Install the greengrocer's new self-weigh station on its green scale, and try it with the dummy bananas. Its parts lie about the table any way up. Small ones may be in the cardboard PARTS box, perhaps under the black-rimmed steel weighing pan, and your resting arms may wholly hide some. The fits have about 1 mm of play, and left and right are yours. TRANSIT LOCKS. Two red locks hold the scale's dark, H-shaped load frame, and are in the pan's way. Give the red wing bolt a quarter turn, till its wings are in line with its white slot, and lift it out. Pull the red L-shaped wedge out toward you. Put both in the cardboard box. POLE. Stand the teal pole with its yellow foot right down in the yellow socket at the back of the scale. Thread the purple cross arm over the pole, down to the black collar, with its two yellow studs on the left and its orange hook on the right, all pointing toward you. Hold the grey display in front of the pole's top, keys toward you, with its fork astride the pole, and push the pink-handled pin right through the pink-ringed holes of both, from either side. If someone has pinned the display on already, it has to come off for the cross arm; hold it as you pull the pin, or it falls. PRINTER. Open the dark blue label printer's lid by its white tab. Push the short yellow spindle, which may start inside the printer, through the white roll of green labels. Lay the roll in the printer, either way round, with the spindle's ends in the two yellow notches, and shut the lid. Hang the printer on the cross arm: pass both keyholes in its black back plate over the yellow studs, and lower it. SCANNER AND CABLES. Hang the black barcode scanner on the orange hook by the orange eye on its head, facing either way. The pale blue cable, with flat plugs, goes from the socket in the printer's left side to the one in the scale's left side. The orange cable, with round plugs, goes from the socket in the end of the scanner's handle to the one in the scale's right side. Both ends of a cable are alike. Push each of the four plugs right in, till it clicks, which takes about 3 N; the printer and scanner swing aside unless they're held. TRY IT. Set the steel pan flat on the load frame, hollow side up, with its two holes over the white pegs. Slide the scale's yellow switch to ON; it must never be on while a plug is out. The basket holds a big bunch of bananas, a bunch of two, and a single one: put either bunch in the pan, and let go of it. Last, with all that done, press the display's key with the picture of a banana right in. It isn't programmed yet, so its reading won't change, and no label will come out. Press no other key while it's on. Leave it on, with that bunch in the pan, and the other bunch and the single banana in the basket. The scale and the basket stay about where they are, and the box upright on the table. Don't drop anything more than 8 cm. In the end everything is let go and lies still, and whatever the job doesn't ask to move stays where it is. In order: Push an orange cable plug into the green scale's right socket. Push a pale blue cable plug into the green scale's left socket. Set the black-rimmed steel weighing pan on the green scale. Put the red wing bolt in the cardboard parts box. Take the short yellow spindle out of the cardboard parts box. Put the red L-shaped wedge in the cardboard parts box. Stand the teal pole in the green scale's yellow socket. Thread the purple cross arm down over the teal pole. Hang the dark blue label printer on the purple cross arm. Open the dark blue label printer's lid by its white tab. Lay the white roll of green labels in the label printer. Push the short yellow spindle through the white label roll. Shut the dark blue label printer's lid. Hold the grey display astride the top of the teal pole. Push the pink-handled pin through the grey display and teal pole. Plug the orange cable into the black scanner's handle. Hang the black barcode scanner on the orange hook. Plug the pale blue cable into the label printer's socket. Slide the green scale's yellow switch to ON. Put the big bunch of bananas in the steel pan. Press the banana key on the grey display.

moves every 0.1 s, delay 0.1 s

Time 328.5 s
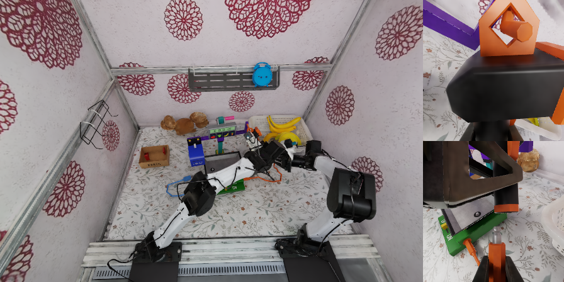C549 R572676375413533537544517588015 L557666392512545588579442519028

L498491492493501493490
L497493493495500496490
L495494495497500498490
L494495495
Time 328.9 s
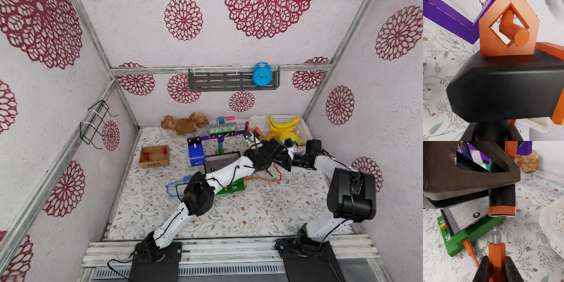C549 R572676376414533538545516588015 L559665391516549586575437522028

L494495496
L493495496
L493495496
L493496497
